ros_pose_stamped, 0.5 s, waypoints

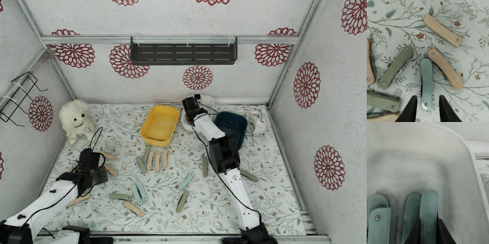R 630 -160 39, 66 -32 -68, -20 -95 25, 23. L 266 308 69, 51 17 -84, 31 -95 -1, 28. Camera -130 -62 893, 64 0 -77, 0 -100 0
right_pose: {position: {x: 0.6296, y: -0.1600, z: 0.0387}, orientation: {x: 0.916, y: -0.049, z: 0.367, w: 0.155}}
right_gripper: {position: 0.0234}
left_pose: {position: {x: 0.2658, y: 0.3085, z: 0.0686}, orientation: {x: -0.948, y: -0.148, z: -0.277, w: 0.048}}
left_gripper: {position: 0.0279}

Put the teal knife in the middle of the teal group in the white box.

right_pose: {position: {x: 0.6286, y: -0.1596, z: 0.0375}, orientation: {x: 0.917, y: -0.050, z: 0.365, w: 0.153}}
right_gripper: {position: 0.0378}
left_pose: {position: {x: 0.2663, y: 0.3083, z: 0.0685}, orientation: {x: -0.948, y: -0.150, z: -0.278, w: 0.047}}
left_gripper: {position: 0.0270}
